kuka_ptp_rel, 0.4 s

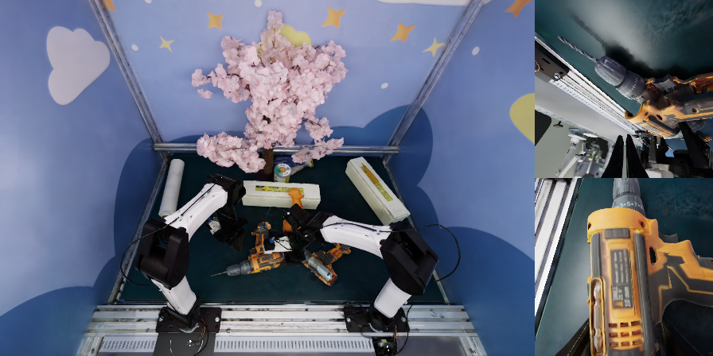R joints 47 99 60 -33 -29 -51, 188 5 58, -17 52 -84, 97 21 -7, 59. L joints -22 98 79 -88 23 -76, 191 152 136, -41 -24 -88, 79 -58 -21, 4. Camera -124 64 882, 64 -1 -77, 0 -100 1

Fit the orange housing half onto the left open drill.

R: PTP_REL {A1 0.12, A2 2.09, A3 -1.25, A4 1.62, A5 -0.05, A6 -0.45}
R: GRIP(44.6)
L: PTP_REL {A1 0.00, A2 0.00, A3 0.00, A4 0.11, A5 0.00, A6 0.07}
L: GRIP(3.9)
